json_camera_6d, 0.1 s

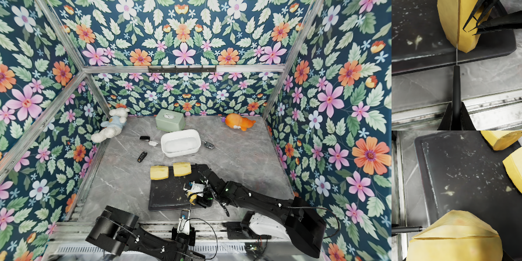R -3 321 792, -61 40 68, 21 -75 63, 64. L -37 436 758, 17 -15 97, 98 8 -16, 9. Camera 889, -1 -63 -78
{"right": {"position": [-0.003, 0.321, 0.792], "rotation": [-0.760, -0.529, -0.377, 0.211, -0.750, 0.626], "gripper": 0.064}, "left": {"position": [-0.037, 0.436, 0.758], "rotation": [0.058, -0.986, -0.158, 0.983, 0.083, -0.161], "gripper": 0.009}}

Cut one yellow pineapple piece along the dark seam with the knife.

{"right": {"position": [0.000, 0.324, 0.794], "rotation": [-0.771, -0.526, -0.359, 0.219, -0.748, 0.627], "gripper": 0.061}, "left": {"position": [-0.049, 0.430, 0.749], "rotation": [-0.042, -0.994, -0.105, 0.966, -0.013, -0.259], "gripper": 0.001}}
